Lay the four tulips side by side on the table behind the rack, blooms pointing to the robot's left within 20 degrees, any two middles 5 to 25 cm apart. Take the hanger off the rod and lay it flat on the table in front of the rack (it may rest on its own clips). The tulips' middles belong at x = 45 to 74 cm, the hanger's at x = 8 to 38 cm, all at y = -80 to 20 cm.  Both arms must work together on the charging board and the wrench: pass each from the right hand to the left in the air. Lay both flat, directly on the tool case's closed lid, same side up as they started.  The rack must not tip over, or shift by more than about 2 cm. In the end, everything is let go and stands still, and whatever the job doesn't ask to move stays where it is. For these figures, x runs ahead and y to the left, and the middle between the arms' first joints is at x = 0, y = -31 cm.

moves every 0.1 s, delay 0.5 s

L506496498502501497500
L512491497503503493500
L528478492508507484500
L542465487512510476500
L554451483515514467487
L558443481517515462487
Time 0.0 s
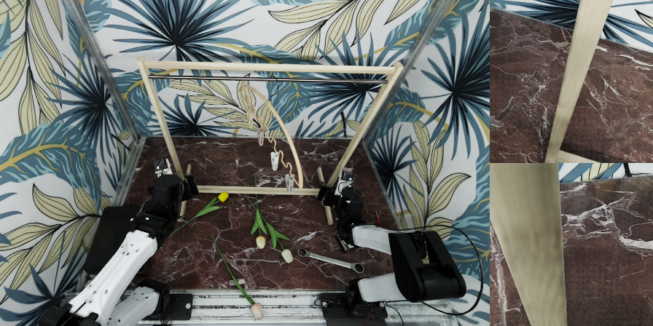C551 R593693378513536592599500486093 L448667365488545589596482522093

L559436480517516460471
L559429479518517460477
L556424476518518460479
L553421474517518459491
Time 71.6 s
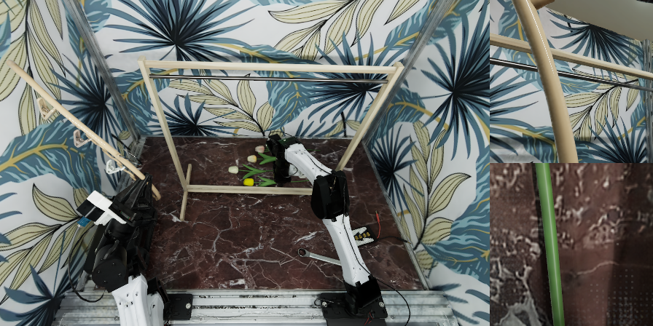C551 R546719397509599505502505400023 L450610329543442569583496444007

R496495501
R496495501
R497497500
R498497499
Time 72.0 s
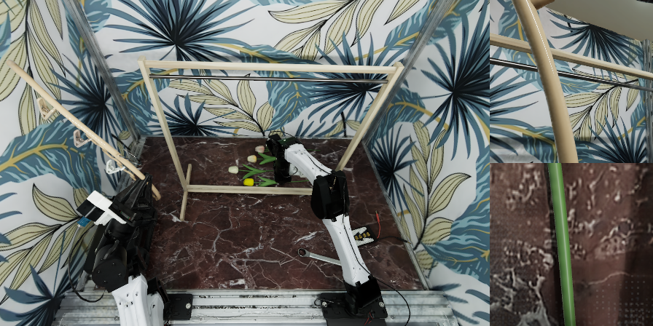C551 R547719398512599507502507400023 L450610329543442569583496444007

hold
hold
hold
hold
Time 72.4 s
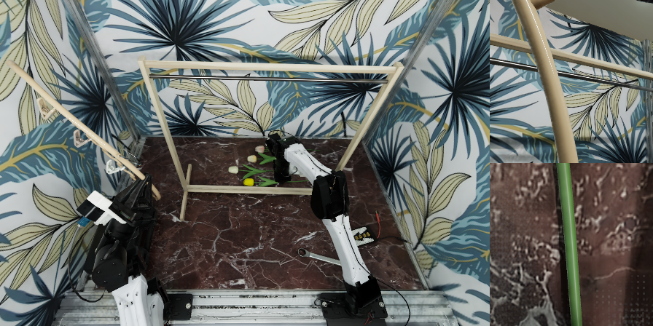C551 R547718399512599509502509400023 L450610329543442569583496444007

R499497502503500503500
R497494505508500505500
R493484512519499510500
R489473521530499514500
R487465523535493516500
R484458526537487516500
R489457516527472508500 L500501501
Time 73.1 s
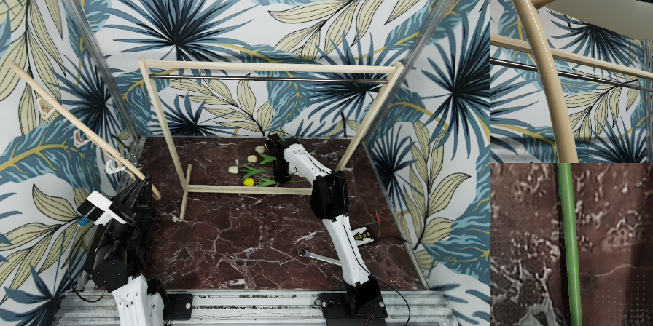C551 R547719398512599509502509400023 L450610329543442569583496444007

R496459504518459499500 L500502502500499501494
R503459491509447491500 L506511504498499507494
R509461477503438485500 L511520507497498513494
R514463465499435482500 L526537507495501524494
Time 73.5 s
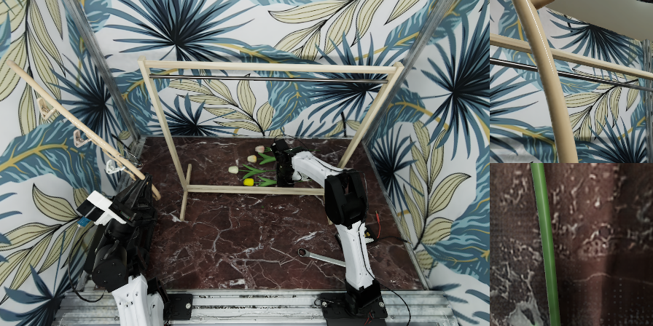C551 R548716396504596527502527404023 L450610329543442569583496444007

R516469453497434480500 L538552507494503533494
R516478440494434480511 L546564504494507539494
R516484432493434480511 L548570503494509542494
R517488427492434481513 L543574503494512541494
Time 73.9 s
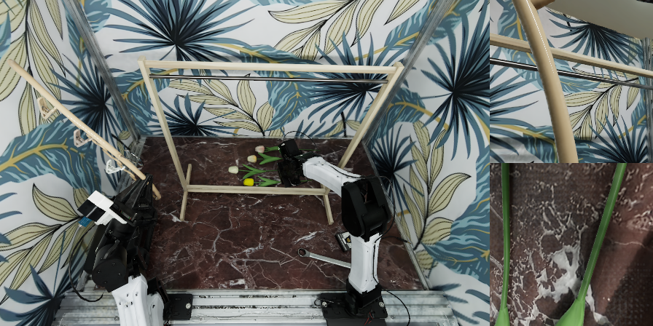C551 R547705394492591540536540416023 L450610329545443569583498445007

R517490425491434482508 L540575502493513540494
R516490425491434483505 L534571501494515539494
R515491424490434484500 L531566498495517538494
R516492423489433485500 L526567498493518537494
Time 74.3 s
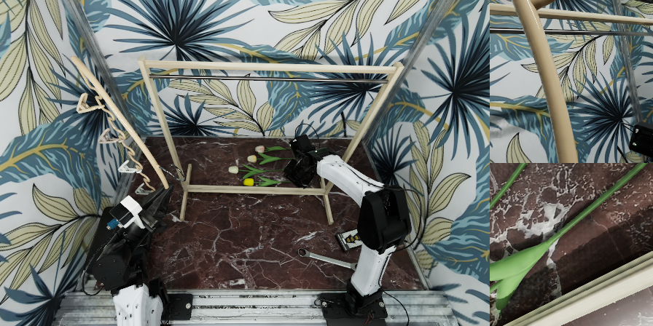C551 R551694381487594531583527452030 L462621328563460567577521440007

R518492424489434485500 L523569497491519537494
R521493426489435486500 L517568496490521537494
R522493427488436486500 L512566496490522538494
R521494433489441488500 L506562497489524537494
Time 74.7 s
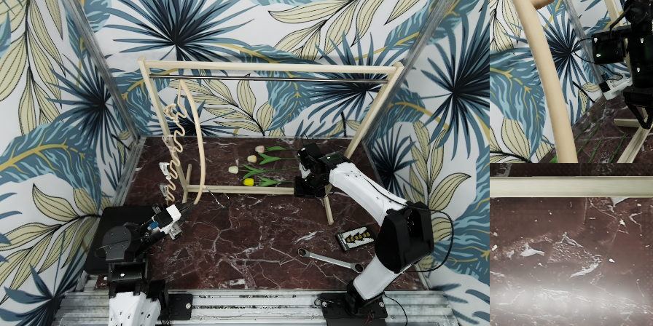C551 R557689360491598516599508507041 L475641329581492558555541428007

R520495438489445489500 L503560495488525536494
R515497453491459493500 L497556497487526535494
R510498466493471495500 L493551498486526533494
R506501482495485498500 L491548503484526531494
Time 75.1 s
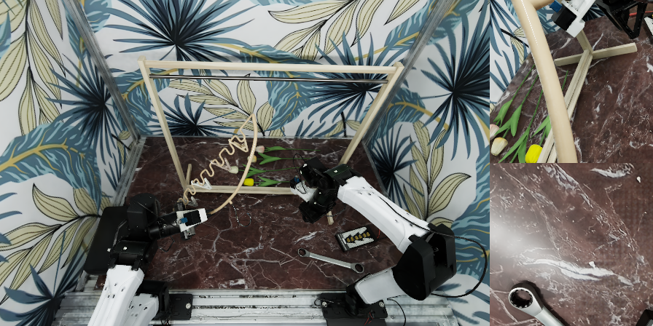C551 R561686338499600504577498564041 L482661331587529540524544414007

R502502490496493499500 L489546506483525530494
R502503494497497500500 L492544506485521524494
R501502494497498500500 L495542505487517519494
R501502494497498500500 L499537491490510511494
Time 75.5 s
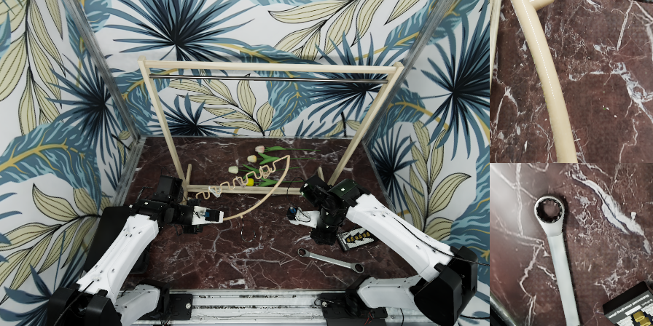C551 R566684321508600500537498593041 L484680334575565512488531406007

R501502494497498500500 L503531482493505505494
R501502494497498500500 L504525468495502500494
R501502495497498500500 L505523460496500498494
R500501496 L504522457495499497494
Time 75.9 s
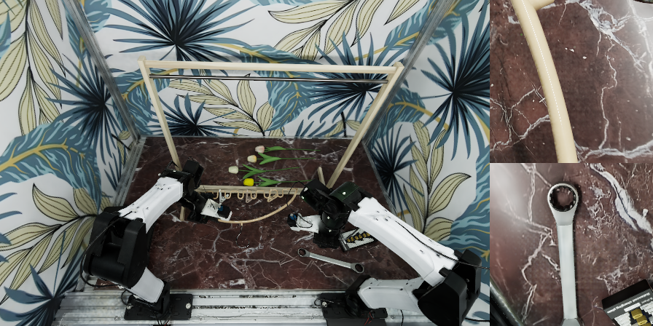C551 R566683319509600499530498595041 L483694340554584489463512408007

R500501498 L503526454492498498494
L501528458490498500494
L499527462489497500494
L501515476492497499494
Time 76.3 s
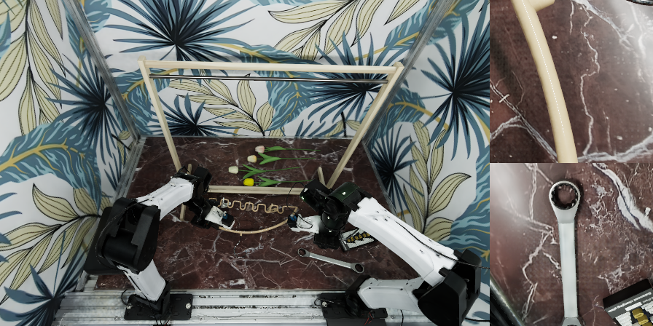C551 R567684319510600499529499596041 L482706338543588481453503412007

L502508483494498498494
L503503487494498498494
L502501486493498498494
L502500486493498498540
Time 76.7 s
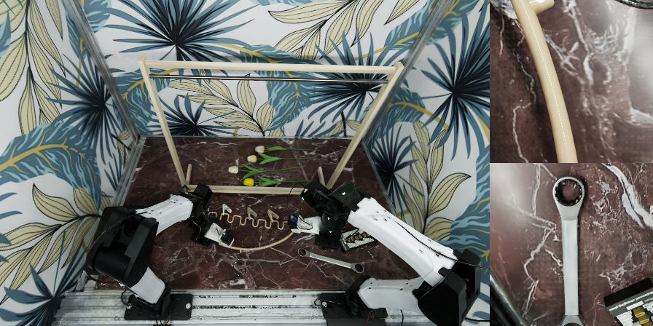C551 R567684318510599497528500596041 L482715326542588479452503413007

L501500486493498499540
L501500486493499499528
L501500485492499499500
L501500486493499499500
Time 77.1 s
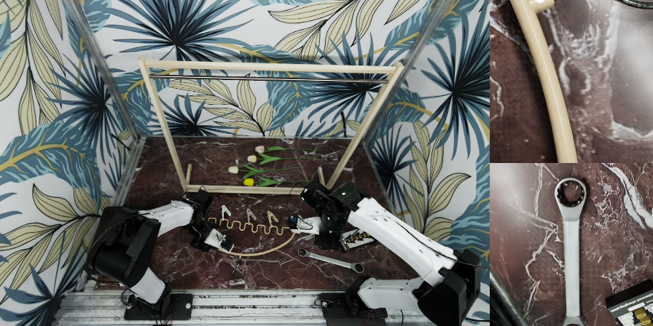C551 R567684318510599497528500596041 L482718323542588479452502412007

L500499487493499499500
L500499490495499499500
L500499495497499499500
L500499498
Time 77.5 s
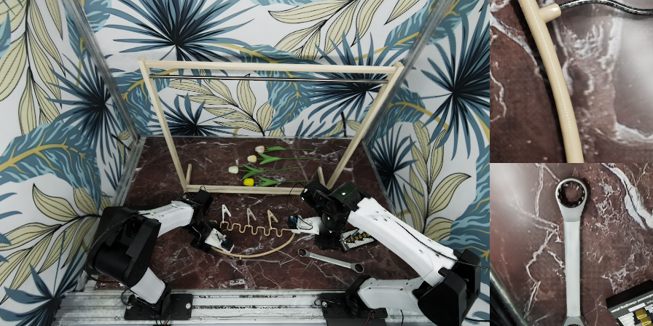C551 R567684318510599497528500596041 L482718323542588479452502412045

hold
hold
hold
hold
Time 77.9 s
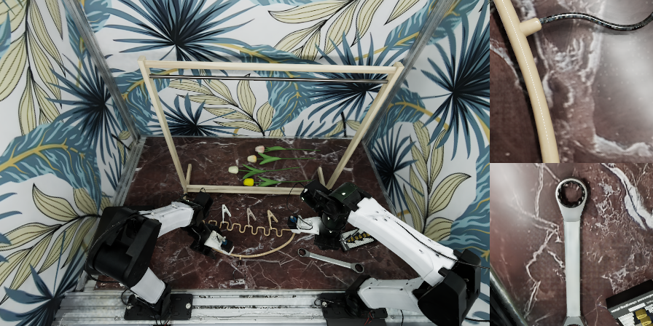C551 R567684318510599497528500596041 L482718320543587475453498412045

R497509505503499502500 L496494501500501501500
R494518511506499504500 L493488501
R495539513508498505500 L488473502499502501500
R495553516510498507500 L483459507500502500500
R499563514509498506500 L485460511
R499565516508499506500 L487468508501502500500
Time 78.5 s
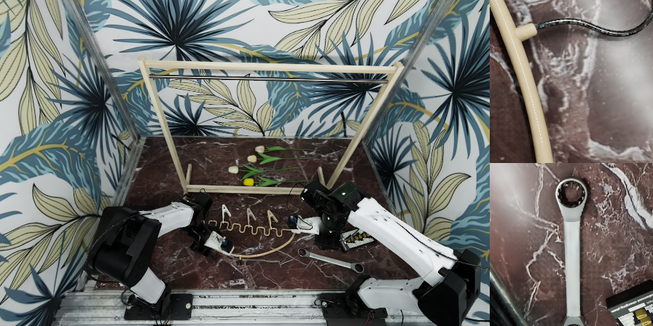C551 R567684318510599497528500596041 L482718319544586474454496411045

R498555513507499504500 L492483502
R498547510504500503500 L495492502501502500500
R498530509503500502500 L498495503503502500500
R499518507502500502500 L499496505503502500500
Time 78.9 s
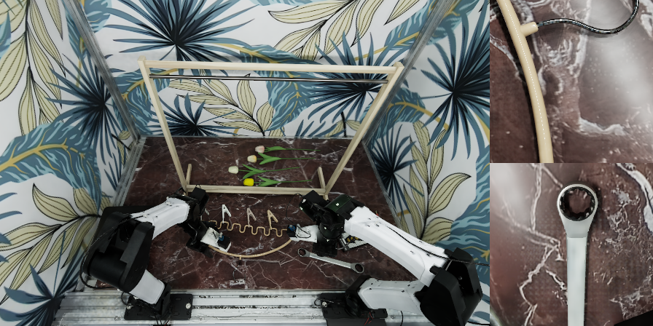C551 R569698316510599497526501596041 L479711321544586473455496411045

R498508507502500502500 L499496506503501500500
R498504504 L499496505503501500500
R498502503501500501487 L499496505503501500500
R499502503501500501487 L499496505503501500500
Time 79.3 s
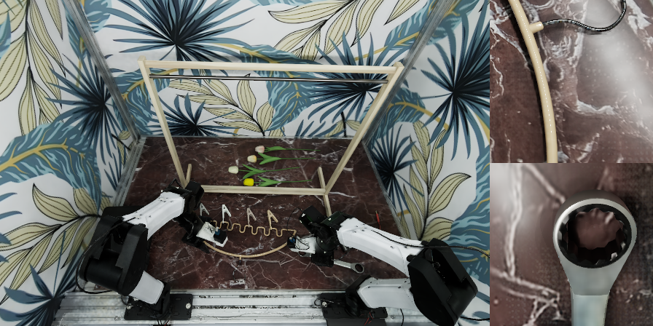C551 R572717314511599496526501596041 L477706322544585472454494411045

R499501502501500501493 L499497505503501500500
R499501502 L499498505
R499501502 L498499503
R499501502 L498500502
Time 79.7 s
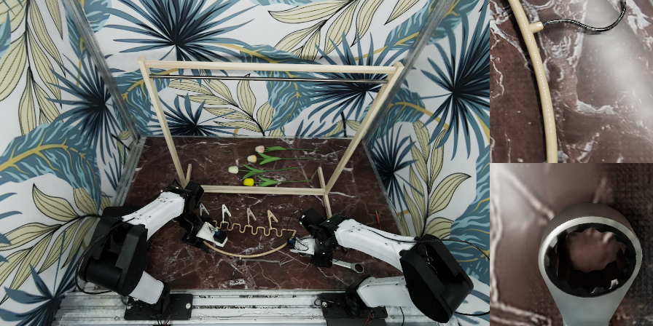C551 R572719315510599497526501596038 L477705322544585472454494411045

R499501502501500500470
R499501502501500500470
R500501500500500500483
R500501500500500500483
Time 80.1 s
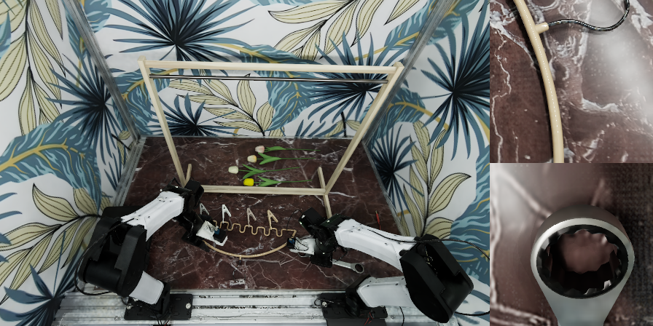C551 R572719315510599497526501596029 L477705323544586474454497412045

R500501500500500500483
hold
hold
hold
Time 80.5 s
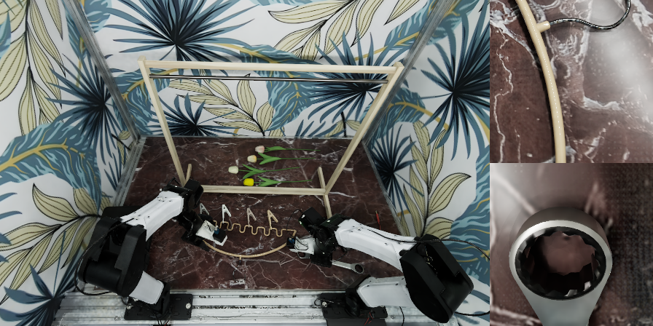C551 R572720315510599497526500596018 L477704323544586474453497412046

hold
R500496499 L500501500
R501492498499500499490 L499501501500499502500
R500478499498505499490 L500499499504501507500
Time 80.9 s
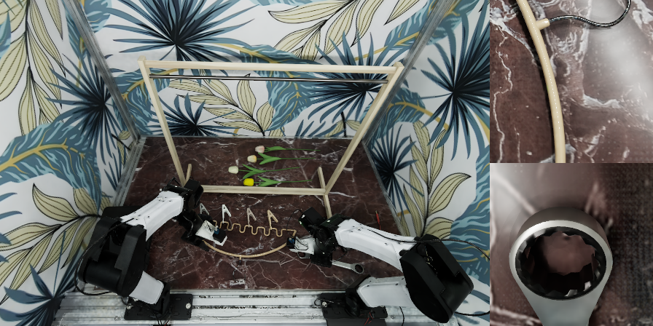C551 R572720315510600497526500596018 L477705323544586474453497412046

R498465501497510498490 L502497497508503511500
R488451514500522499490 L513487491518510518500
R480445524502533500490 L522480487526515523500
R470446534504543502490 L532471484534520525500
R464452538505548503490 L536467484538522526500
R456457539507551505490 L541466488537523527500
R450460538510552507490 L545465494536524527500
R444463530513550508490 L552470503533522528500
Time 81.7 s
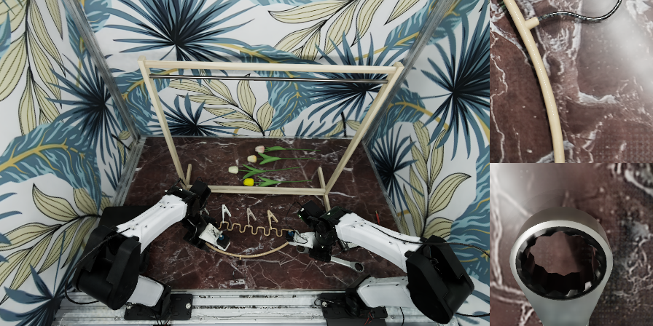C551 R568711319508600497536500593018 L480702320531593481445502417046

R441466525515550508490 L555473507530522528500
R442470518515544507490 L556478510526519525500
R444472517515540507490 L555481511523517522500
R457477513513528506490 L543489507517512515500
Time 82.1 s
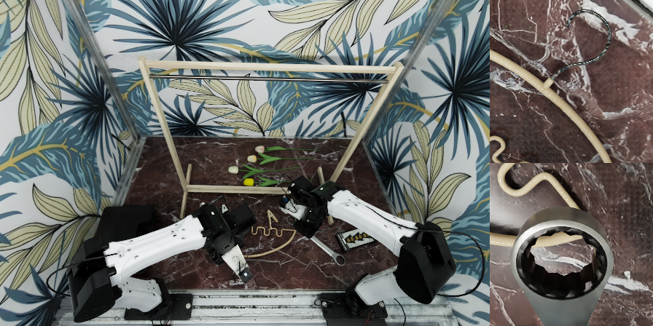C551 R555697334501600503572497570018 L496689311509599510417513446046

R469480510510518504490 L533496503512509509500
R485484508508511502490 L514501501507505507500
R492486509507507501490 L505502501505503505500
R496487508506505500490 L501505501503502504500
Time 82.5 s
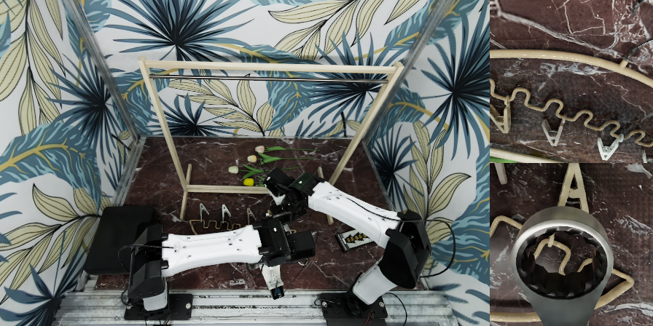C551 R535689340496599515593498537018 L519680311494593535404505471046

R497488507506504500490 L501507500503502504500
R496488507505503500490 L502507500502502503500
R496488507505502501490 L502507499502501503500
R496489506505502501490 L502507499502501503500
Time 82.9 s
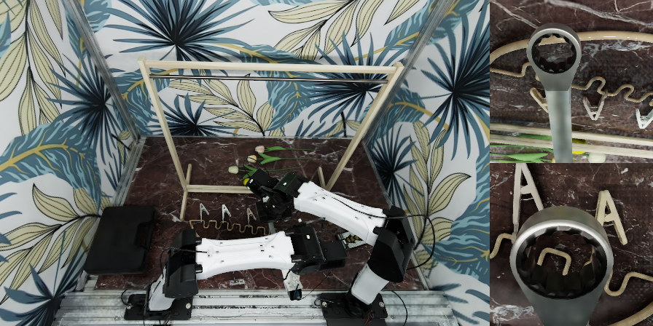C551 R526687341496598521598500522018 L530677312492589545402501479046

R498493504503501500490 L502506499
R499496502 L501503500
R500498501
hold
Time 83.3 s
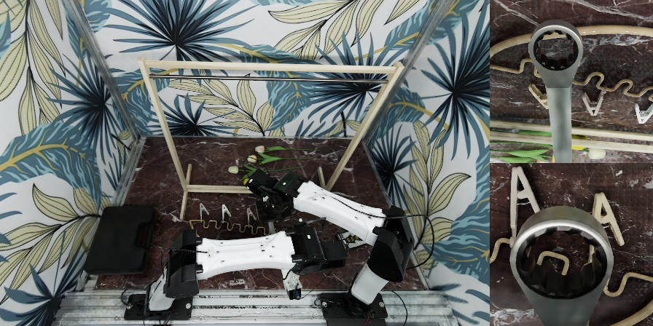C551 R526686341497597522598499519018 L530677312491588546402500480046

hold
hold
hold
L506508508500500497500
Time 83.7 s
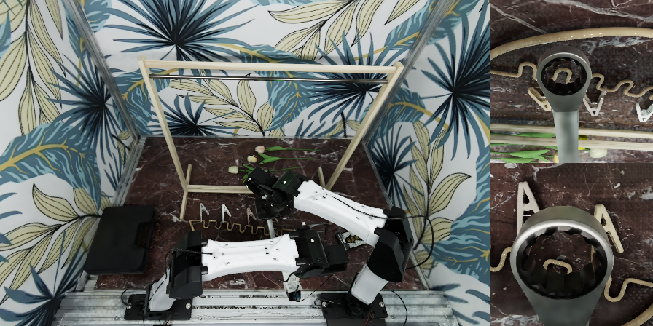C551 R525684343497597526598499518018 L531678312489587548402498481046

L512517516500501494500
L509531525500501495500
L505538532501500495500
L501529526500499496500
L500516517500500496500
L504502508501500496500
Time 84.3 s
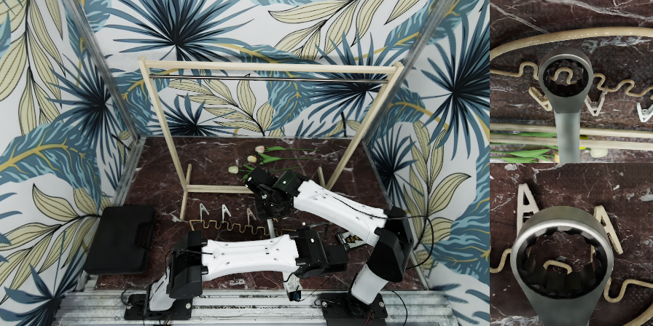C551 R525684343497597526598499518018 L531680312489587548402498482046

L502498503500501497500
L502495502500500497483
L501495502500500497483
L501495502500500497491
